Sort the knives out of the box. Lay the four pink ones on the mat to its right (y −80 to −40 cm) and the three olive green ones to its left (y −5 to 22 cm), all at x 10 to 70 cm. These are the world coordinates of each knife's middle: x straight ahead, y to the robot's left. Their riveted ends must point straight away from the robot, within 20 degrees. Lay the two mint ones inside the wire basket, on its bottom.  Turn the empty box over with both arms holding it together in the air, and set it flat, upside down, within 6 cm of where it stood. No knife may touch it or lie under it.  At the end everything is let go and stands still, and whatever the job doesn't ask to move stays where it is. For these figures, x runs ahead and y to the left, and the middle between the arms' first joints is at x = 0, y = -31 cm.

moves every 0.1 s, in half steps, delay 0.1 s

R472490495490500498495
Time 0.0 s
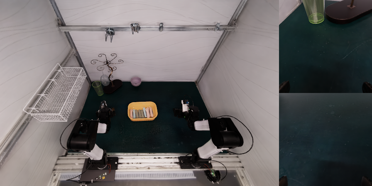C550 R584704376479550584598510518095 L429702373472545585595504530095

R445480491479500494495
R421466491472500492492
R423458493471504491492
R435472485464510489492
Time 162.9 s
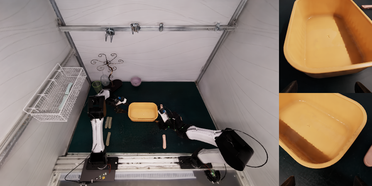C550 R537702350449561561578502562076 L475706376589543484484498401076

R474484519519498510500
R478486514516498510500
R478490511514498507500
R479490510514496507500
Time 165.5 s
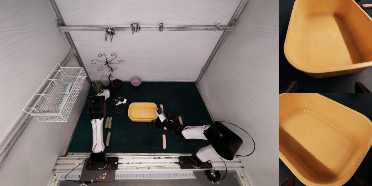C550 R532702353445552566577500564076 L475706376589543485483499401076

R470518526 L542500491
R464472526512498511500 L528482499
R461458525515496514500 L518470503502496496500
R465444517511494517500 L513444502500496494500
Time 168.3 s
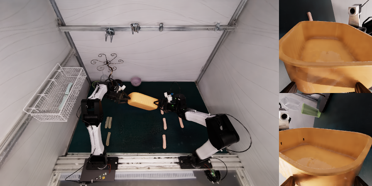C550 R531680370414533540542589517076 L480673374593536494533410472076

R472456501458490525500 L533466508453482503500
R473462499456492522500 L535474504451482505500
R472466498456492522500 L535480504451482505500
R473472496453494519500 L538486504450482506500
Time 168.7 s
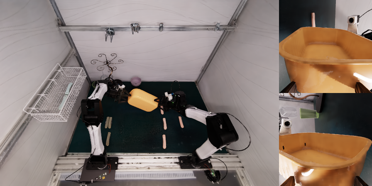C550 R532679373415537537536593491076 L481671377592538497538408501076

R472474495453494519500 L536490506450482506500
R471476493452496517500 L536496506451482508500
R471480493453498516500 L536502506451482508500
R469486492451500513500 L537510503450482509500
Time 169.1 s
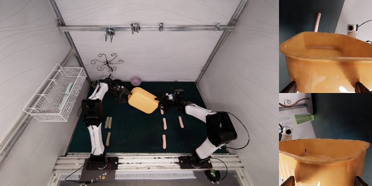C550 R533680374416543533533589468076 L482671379591542498541413527076

R471490493451500510500 L539516503450482509500
R472494495451502508500 L540522500450482509500
R472496495451504505500 L541528499449482512500
R469500492451506505500 L541532496449482514500
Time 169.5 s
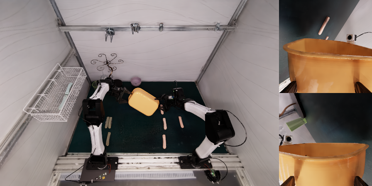C550 R534683374419552528531577445076 L482675380588548499542425550076

R468502490452508502500 L542534493449482517500
R465504490452508499500 L541538489450482519500
R461504488453506498500 L538540486452482520500
R459506485455506496500 L537542482453484525500
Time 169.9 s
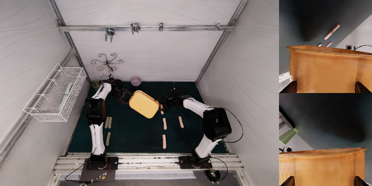C550 R535688373425563521529559425076 L483681381582557497543442569076

R459508483454506495500 L539544477452486527500
R459510480454506492500 L538544473454488529500
R459512480454506492500 L537542466454488532500
R459516477454508489500 L533542459453488535500
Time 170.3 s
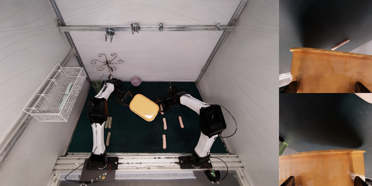C550 R535692371433573511529540413076 L483688381574567493544459580076

R461520473454508486500 L529542454454490539500
R464520470454508484500 L527540451456492540500
R466518466456508482500 L522538449458492544500
R468528475467506489500 L522542455468494530500
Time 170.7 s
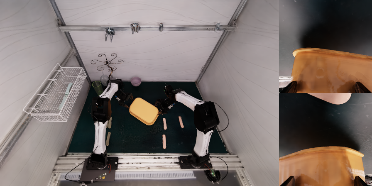C550 R535698367445584496528513405076 L483696379557581484546485588076

R473540484477506498500 L520548462476494518500
R475554492487504503500 L518556469482496507500
R479566497491504505500 L516566476484496503500
R490554495493504504500 L505550485490498503500
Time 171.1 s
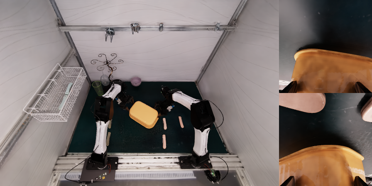C550 R535704364451586488527502404076 L483704376548585478545497589076

R503536495491504502500 L492532494494498505500
R522510492494504502500 L473512499495498504500
R535502489494504502500 L457504502495498504500
R540498485493502501500 L457502502495500504500
